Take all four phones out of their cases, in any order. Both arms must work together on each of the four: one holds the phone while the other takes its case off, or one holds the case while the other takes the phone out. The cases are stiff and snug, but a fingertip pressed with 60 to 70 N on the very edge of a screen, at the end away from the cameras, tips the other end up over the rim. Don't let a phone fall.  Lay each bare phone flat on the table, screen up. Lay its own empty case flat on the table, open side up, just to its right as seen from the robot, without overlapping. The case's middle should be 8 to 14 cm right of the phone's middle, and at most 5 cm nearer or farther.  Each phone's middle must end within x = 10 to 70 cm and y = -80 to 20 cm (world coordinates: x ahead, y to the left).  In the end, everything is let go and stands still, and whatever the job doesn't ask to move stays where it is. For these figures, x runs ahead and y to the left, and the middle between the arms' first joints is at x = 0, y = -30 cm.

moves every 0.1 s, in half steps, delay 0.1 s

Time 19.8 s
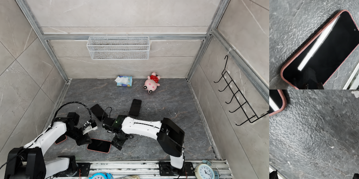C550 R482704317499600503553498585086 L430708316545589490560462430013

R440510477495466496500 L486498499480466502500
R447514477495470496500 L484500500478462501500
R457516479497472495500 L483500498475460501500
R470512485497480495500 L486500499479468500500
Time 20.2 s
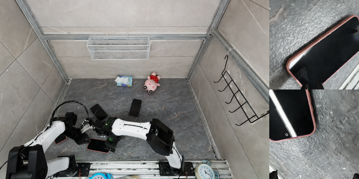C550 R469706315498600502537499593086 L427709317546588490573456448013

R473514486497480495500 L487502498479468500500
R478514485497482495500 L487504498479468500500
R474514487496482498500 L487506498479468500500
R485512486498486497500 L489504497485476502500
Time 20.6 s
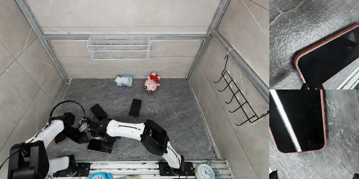C550 R465707314498600502531499595086 L425709317548587490579453462013

R489510485497488495500 L492506498487480501500
R488508488497488495500 L492508498487482501500
R487510489496488498500 L492510498487482501500
R488512488496488498500 L490512499489482502500
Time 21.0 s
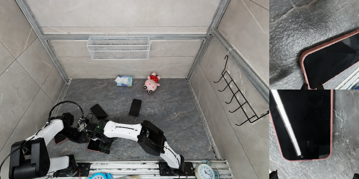C550 R461708313498600501525499597086 L424710317548587489583450474013

R490512487497490495500 L491512501489482502500
R486512487498490497500 L490514499489482502500
R490510487498492497500 L493512495489486502500
R500508488497492495500 L496510493494490501500
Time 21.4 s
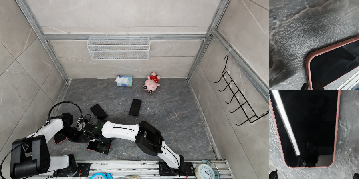C550 R459710312498600501522499598086 L423711318549587490585450482013

R502506492498494497500 L498508492494494501500
R503504494498496497500 L499508491496496500500
R503506494 L498506489496498500500
R503506494 L498506489
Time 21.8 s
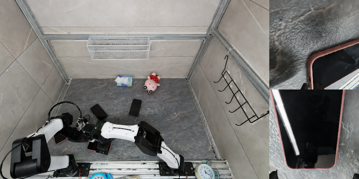C550 R459710312499600501521499598086 L423712318549587490585450483013

R503504494 L498506489
R503504494 L499506491
R501500495 L499504494
L500502496
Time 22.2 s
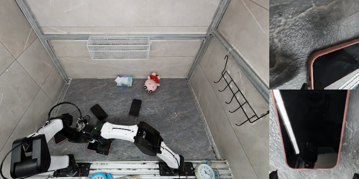C550 R459710311500600500520500598086 L423712317549586489585450485013

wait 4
L501504497
L502508492498502501500
L504512491
L506514490
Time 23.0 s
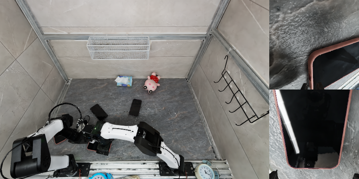C550 R459710311500600500520500598086 L423713316549586488585449486013

L505514493500504504500
L504512495
L501506502502504503500
L498502504
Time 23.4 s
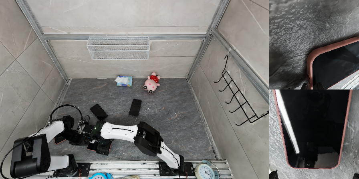C550 R459710311500600500520500598086 L424715314549586487585449486013

L498502504
L498502504
L498502504
hold
L498502501
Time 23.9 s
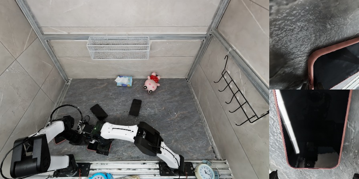C550 R459710311500600500520500598086 L424715314549586487585450485013

L498504501
L500510500
L504514500
L505512497
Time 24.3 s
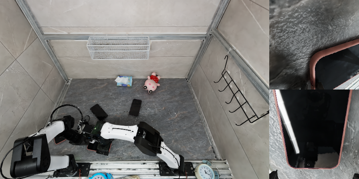C550 R459710311500600500520500598086 L424716315548587487586451484013

L503508498
L502504499
L502504499
L502504499
L502504499
L502504499
L502504499
L499500498
L496494500
L500494500
L503494498
L505500497
L508504498
L508506498
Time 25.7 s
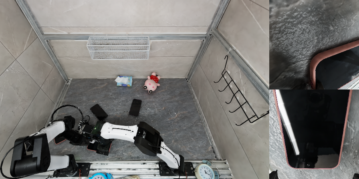C550 R459710311500600500520500598086 L424717314548587487586451484013

L508506498
L507506496
L507506496
L507506496
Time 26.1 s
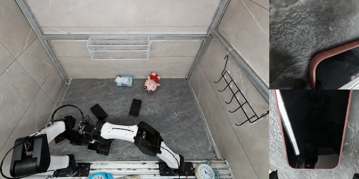C550 R459710311500600500520500598086 L424717314547587487586451485013

L506506494
L506506494
L506506494
L506506494
L502500496
L500496496
L501496497
L503496498
L507502496
L510506497
L510508497
L509508495
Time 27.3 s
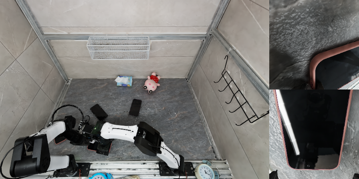C550 R459710311500600500520500598086 L425717315547587487586451485013

L508508493
L508508493
L508508493
L508508493
L508508493
L508508493
L508508493
R500508500500498500486 L502516492501502502500
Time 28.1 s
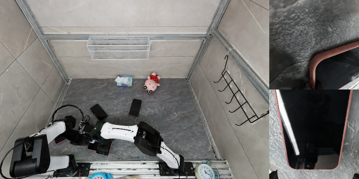C550 R459710311500600500520500598086 L425717315547587487586451485013

R502514499498498501486 L498524492500504504500
R502518496498498501492 L494528490500504507500
R507518496 L494528490500504507500
R507518496499496498500 L491534489501506509500
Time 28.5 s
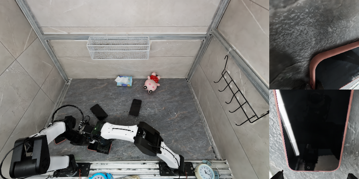C550 R459711311500600500520500598072 L425717315547587488586452485013

R507518496 L487538489500506512500
R507520496 L483542491502506515500
R510522494498496497500 L483544494503508517500
R508518493 L481546495503508517500
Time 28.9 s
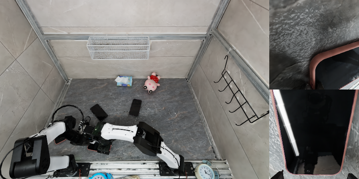C550 R459713311500600500519500598072 L425717315547587488586452485013

R506516494 L481544495503506517500
R508516493 L481544495503506517500
R508514493 L481544495503506517500
R510514494 L483544494503508517500
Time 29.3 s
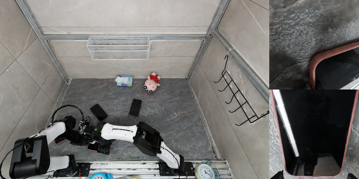C550 R459713311499600500519500598072 L425717315547588488586452485013

R510514494 L481544495503508517500
R508512493 L481544495503506517500
R502506496 L481544495503506517500
R499504498 L481544495503506517500
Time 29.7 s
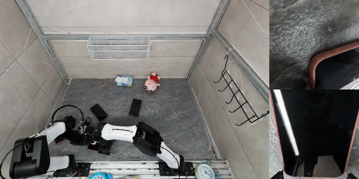C550 R460714310501600499518501598072 L425717315547588488586452485013

L481544495503508517500
L481544495503508517500
L481544495503506517500
L481544495503506517500
L481544495503506517500
R502508499 L481548491501508518500
R502514499 L481552488501508518500
R502518499 L482556485499508519500
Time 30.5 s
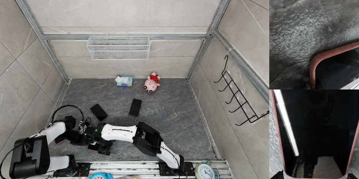C550 R460715310501600499518501598072 L425717315547588488586452484013

R500520500 L480558482499510519500
R500520500 L482560481499510519500
R500520500 L482558481499510519500
R500520500 L482558481499508519500
R500518500 L482558481499508519500
R500518500 L482558481499510519500
R500520500 L482558481499510519500
R500518500 L482558481499510519500
R500520500 L480558482499510519500
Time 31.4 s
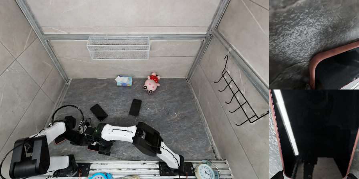C550 R461715310501600499517500598072 L425717315547588488586452484013

R500520500 L482558481499510519500
R500518500 L500500500500500500500
R500518500
R500520500 L499500498
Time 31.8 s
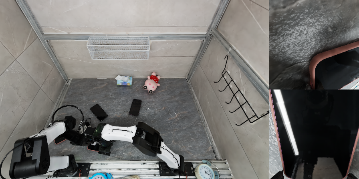C550 R461715310501600499517500598072 L425717315547588488586452484013

R500518500 L498504492
R500520500 L496504493
R500518500 L496502493
R500518500 L496500493
R500518500 L494498494
R500518500 L494496494
R500518500 L494494494
R500518500 L494496494
R498514501 L493504492498504504500
R498512501 L491512493499504505500
R500508500 L489518493500504507500
R500508500 L489518493500504507500
R497508502 L488524491501504509500
R494508501 L487530489499506510500
R492508502 L485534490500506512500
R490508503 L485540490501506513500
R490508503 L485538490503506512500
R492510502 L484536496503506512500
R490508503 L485534497504506511500
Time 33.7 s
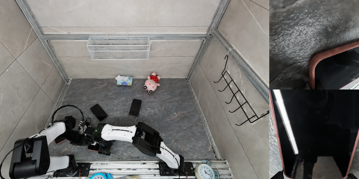C550 R461715310502600499517501598072 L425717315547588489586452484013

R490508503 L485534497503506512500
R492508502 L485534497503506512500
R492508502 L485534497503506512500
R490508503 L485534497503506512500
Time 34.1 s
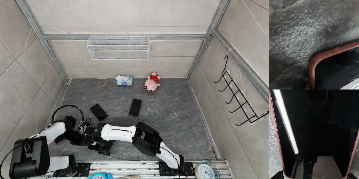C550 R461715310502600499517501598072 L425717315547588489586452484013

R492508502 L485534497503506512500
R492504502 L484536493501508513500
R492498502 L485540486501508513500
R492492502 L485542483498508513500
R492494502 L485542483498508513500
R492494502 L485542483498508513500
R492494502 L485542483498508513500
R492494502 L485542483498508513500
R490494503 L485542483498508513500
R492494502 L485542483498508513500
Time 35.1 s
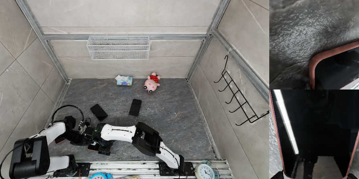C550 R460715310502600499517501598072 L425717315547588489586452484013

R492494502 L485542483498508513500
R497496502 L485542483498508513500
R497494502 L485542483498508513500
R497494502 L485542483498508513500
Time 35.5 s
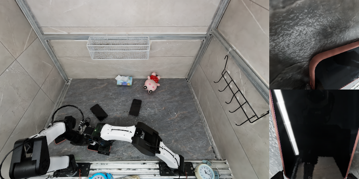C550 R460715310502600499517501598072 L425717315547588489586452484013

R498496501 L485542483498508513500
L485542483498508513500
L485542483498508513500
L485542483498508513500
L485542483498508513500
R503498501 L485542483498508513500
L485542483498508513500
R503504501 L485542483498508513500
R503510501 L485542483498508513500
R503514501 L485542483498508513500
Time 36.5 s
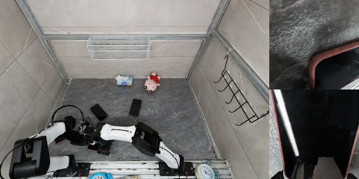C550 R459715311501600499517501598072 L425717315547588489586452484013

R505514501 L485542483498508513500
R505512501 L485542483496508514500
R504512500 L485542483496508514500
R504512500 L485542483498508513500
R504510500 L485542483498508513500
R504510500 L485542483496508514500
R504510500 L484542481496508514500
R504510500 L485542483498506513500
R505512501 L485542483498508513500
R506514503502500499500 L484542481496508514500
R505514501 L485542483496508514500
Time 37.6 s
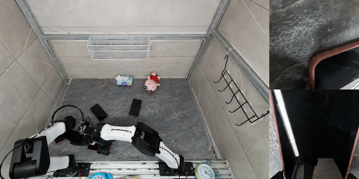C550 R459715311500600499517501598072 L425717315547588489586452484013

R505514501 L485542483496508514500
R505514501 L485542483496506514500
R505514501 L485542483496506514500
R505514501 L485542483498508513500
R505514501 L484542481496508514500
R505514501 L485542483496508514500
R505514501 L485542483496508514500
R505514501 L485542483498506513488
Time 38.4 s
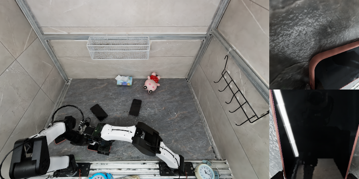C550 R459715311499600499517501598072 L425717315547588489586452484013

R505514501 L485542483496506514488
R505514501 L476544475495508519495
R505514501 L480544477495508515500
R505514501 L480540482497508515500
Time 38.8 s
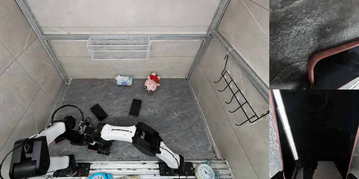C550 R459715311499600500517501598072 L425716315547587489586451484002

R505514501 L480540482497508515500
R505514501 L481540483497508515499
R505514501 L480540482497508515499
R505514501 L480540482497508515499
R505514501 L481540483497508515499
R505514501 L481540483497508515499
R505514501 L481540483497508515499
R505514501 L480540482497508515499
R505514501 L481540483497508515499
R505514501 L480552477497510518499
R505514501 L476558470496510521499
R505514501 L473564465494512522499
R505512501 L470570460494512525499
R505512501 L470570460494512525499
R505512501 L468568461494512525499
R505510501502498496494 L468568461494512525499
R505510501502498496494 L468566461494512525499
R505510501502498496488 L468564461494512525500
R505510501501500497494 L468564461492512526500
R505512501500500496489 L468564461492512526500
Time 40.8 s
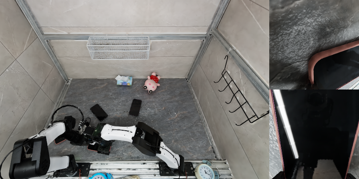C550 R459715311499600500517500598065 L425716315548587489586451484002

R505512501 L466562462492512526500
R505512501 L468552465493512523500
R506510499 L470542469492512521500
R506510499 L471532471492510518500
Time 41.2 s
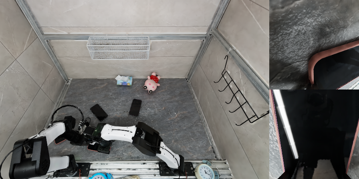C550 R459715311499600500517500598058 L425716315548587489586451484002

R506510499 L472522472491510517500
R507512500 L472512477493508516500
R507512500 L476506475492508514500
R507512500 L475508473490508515500
R506512499 L475508473489510513500
R506514499 L475508473489510513500
R504514500 L475508473489510513500
R500500500500500500500 L500500500500500500500
hold
L497498499
L495498499
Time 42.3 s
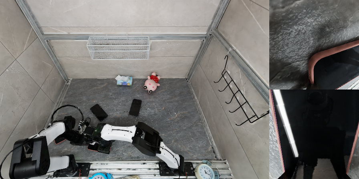C550 R459715311499600500517500598058 L425716315548587489586451485001

L495496499
L495496499
L495496499
L495496499
L495496499
L496496498
L496496498
L495496499
L495496499
L496496498
L496496498
L496496498
L496496498
L496498498
L496498498
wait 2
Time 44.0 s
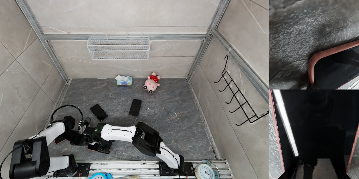C550 R458715311499600499517501598058 L425716315548587490586451485001

hold
hold
hold
hold
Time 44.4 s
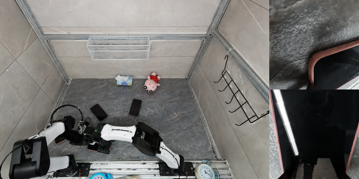C550 R458715311498600500517501598058 L425716315547587489586451484001

R501494502 L501500497500500500514
R500488500 L502500499500500500513
R498488501 L503500501499498498509
R502484499499502498514 L505500509
R507482496500502496514 L506500510502496496500
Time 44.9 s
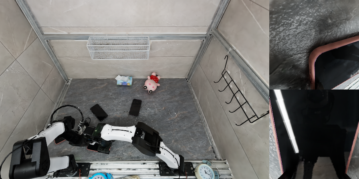C550 R458715311499600499517501598063 L424716313546588487586453483013

R505482497500502496509 L506496510501500495500
R506484494 L506492510500504493500
R505484493 L506492510501504495500
R505484493 L506492510501502495500
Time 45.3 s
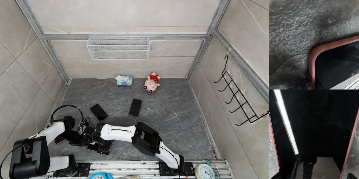C550 R459715311500600501517499598072 L424715314546588486586452482013

R505484493 L507494505
R505484493 L506494503
R503486494 L506494503
R497486495 L507494505
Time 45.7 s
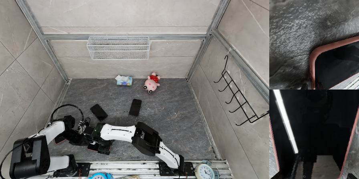C550 R460715311503600500518499598072 L424715314546588486586452482013

R487488498500502507500 L507496505
R484488500501502509500 L505496504
R487492501501500509500 L503498501
R487492501501500509500
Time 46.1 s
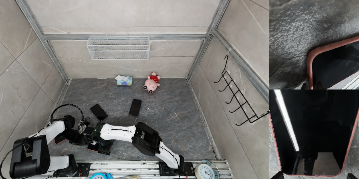C550 R461714311504600499519500598072 L424715314548587486585451482013

R488492500501500506500
R494492501
R496492500
R497492502
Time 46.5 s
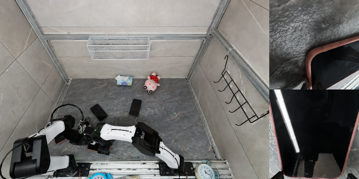C550 R460714311502600499519500598072 L424715314548587486585450482013

R498492501
R498492501
R498492501
R498492501
R498492501
R498492501
R498494501
R498496501
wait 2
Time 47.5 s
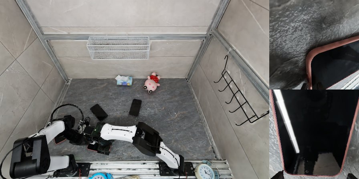C550 R460713311501600500519500598072 L424715314548587486585450482013

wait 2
R499504498 L502506503500496500500
R501506497 L502510508500490500500
R501506497 L502510508500490500500
R501508497 L506514506502492499500
R501510497500502500500 L510518501
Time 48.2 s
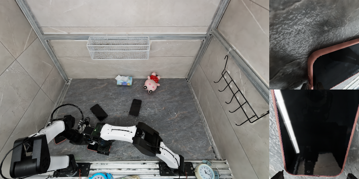C550 R459713310501600500519500598072 L424715315548587488585451483013

R501512497 L511518498
R502512496 L510516497
R505512497 L508510498
R508510498 L507510496
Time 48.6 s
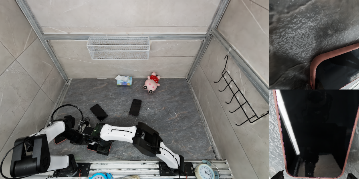C550 R458713310500600500519500598072 L425716316548587489586451485013

R511510498 L507508496
R511512498 L506508494
R509510499 L506506494
R504506500 L506506494
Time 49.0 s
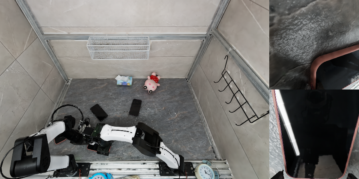C550 R459714310501600500520500598072 L425717316548587489586451485013

L506506494
L506506494
R503504501 L506506494499502498494
R504506502 L506506494499502498494
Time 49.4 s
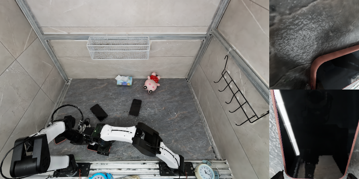C550 R459714310501600500520500598072 L425716316549587490585450486009

R502514503 L502508496
R501522502 L500508496
R499518503 L494520490498504508500
R499518503 L489528485495504512500
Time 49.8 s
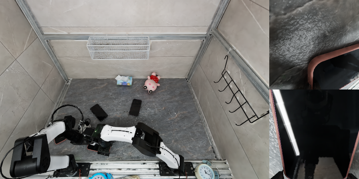C550 R460715310501600500520500598072 L425716316550586489585449486006

R499518503 L486534480495506515508
R499518503 L487534478494506513500
R499518503 L483538475493506516500
R499518503 L482542473492506518500
R499516503 L479546473492508521500
R499516503 L477548472493508523500
R498516501 L474552471493508523500
R498516501 L473552470493508523500
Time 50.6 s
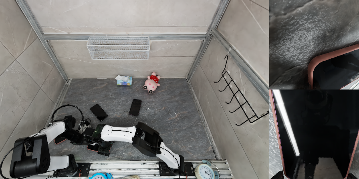C550 R460715310501600500520500598072 L425716316549587490585450486006

R498516501 L474552471493508523500
R499516503 L474552471493508523500
R498516501 L474552471493508523500
R498516501 L474552471493508523500
R498516501 L474552471493508523500
R499516503 L474552471493508523500
R499516503 L474552471493508523500
R498516501 L474552471493508523500
R497504502 L474552471493508523500
R495494503 L474552471493508523500
R495494503 L474552471493508523500
R495494503 L474552471493508523500
R495496503 L474552471493508523500
R495496503 L474552471493508523500
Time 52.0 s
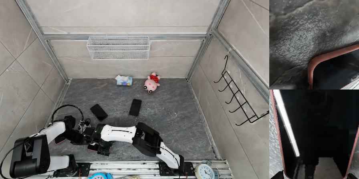C550 R459715310500600500520500598072 L425716316549587490585450486006

L474552471493508523500
R504506500 L474552471493508523500
R508510498497500495500 L474552471493508523500
R506508499 L473552470493508523500
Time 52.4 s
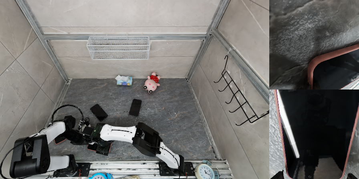C550 R458714310499600500520500598072 L425716316549587490585450486006

R503502501 L473552470493508523500
R500500500 L474552471493508523500
L474552471493508523500
L474552471493508523500
R498498501 L474552471493508523500
R499498503 L473552470493508523500
R499504503 L474552471493508523500
R499510503 L474552471493508523500
